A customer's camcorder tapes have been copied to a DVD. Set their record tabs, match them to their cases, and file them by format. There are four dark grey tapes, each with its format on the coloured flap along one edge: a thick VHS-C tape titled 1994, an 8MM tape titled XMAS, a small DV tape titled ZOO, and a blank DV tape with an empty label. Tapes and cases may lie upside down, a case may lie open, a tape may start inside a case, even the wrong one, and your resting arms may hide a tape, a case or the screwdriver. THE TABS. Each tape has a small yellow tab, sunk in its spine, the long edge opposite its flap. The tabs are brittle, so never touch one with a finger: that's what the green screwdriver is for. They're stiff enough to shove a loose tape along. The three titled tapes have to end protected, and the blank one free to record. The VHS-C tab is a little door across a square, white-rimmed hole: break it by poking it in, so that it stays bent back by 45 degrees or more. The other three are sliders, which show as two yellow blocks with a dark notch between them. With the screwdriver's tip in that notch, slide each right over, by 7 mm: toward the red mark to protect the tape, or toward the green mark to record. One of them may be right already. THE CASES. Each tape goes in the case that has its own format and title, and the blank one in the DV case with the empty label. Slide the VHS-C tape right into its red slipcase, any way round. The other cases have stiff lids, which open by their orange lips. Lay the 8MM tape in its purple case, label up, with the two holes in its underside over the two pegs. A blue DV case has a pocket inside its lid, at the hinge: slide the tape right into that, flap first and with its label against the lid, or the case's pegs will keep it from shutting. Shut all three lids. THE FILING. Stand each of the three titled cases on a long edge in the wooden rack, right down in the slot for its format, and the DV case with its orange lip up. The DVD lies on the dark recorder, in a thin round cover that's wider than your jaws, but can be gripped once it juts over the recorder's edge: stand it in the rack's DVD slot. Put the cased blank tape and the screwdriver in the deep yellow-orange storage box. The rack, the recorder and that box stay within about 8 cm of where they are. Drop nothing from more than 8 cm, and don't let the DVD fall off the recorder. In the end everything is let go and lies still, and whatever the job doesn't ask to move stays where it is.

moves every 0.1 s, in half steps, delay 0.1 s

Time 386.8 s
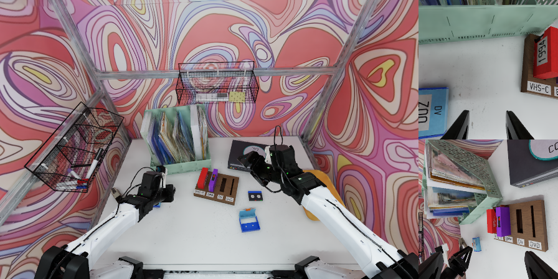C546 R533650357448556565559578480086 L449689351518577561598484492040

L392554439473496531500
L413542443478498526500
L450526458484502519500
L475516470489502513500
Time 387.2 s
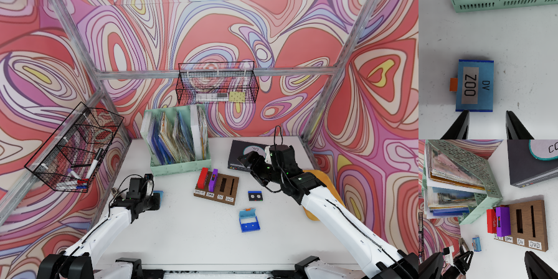C546 R533650357448556565559578480086 L432697343503586551600498498040

L490508481493502507500
L493504485494500505500
L495504484
L495504486
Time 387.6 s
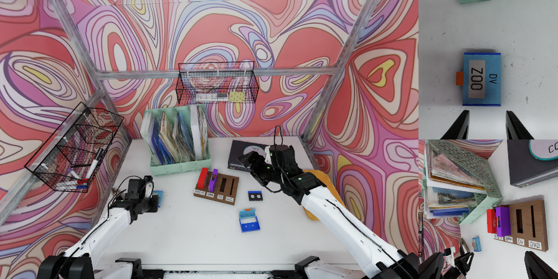C546 R533650357448556565559578480086 L431698342502587549600500496040

L495502488
L497502492
L497504494
hold
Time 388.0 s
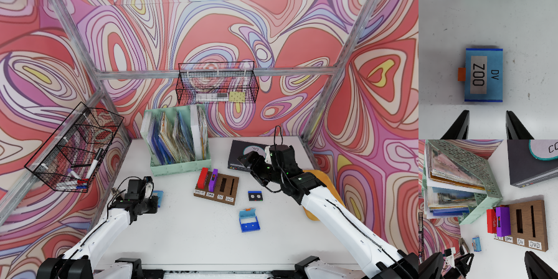C546 R533650357448556565559578480086 L431698341501588548600501497040

hold
hold
hold
hold
L500498502502500500540
